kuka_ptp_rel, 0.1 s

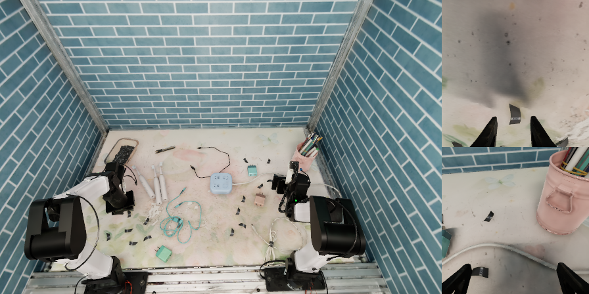R joints -7 90 21 41 -1 1, 377 -348 62, 88 -10 -47, -12 -99 -1, 92. L joints 5 92 52 -47 -1 -13, 260 328 26, 3 1 -100, 31 -95 0, 36. Camera -133 -47 881, 65 -2 -76, -3 -100 0

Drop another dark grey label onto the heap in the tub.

L: PTP_REL {A1 -0.04, A2 -0.07, A3 -0.09, A4 0.06, A5 -0.22, A6 -0.05}
L: GRIP(36.0)
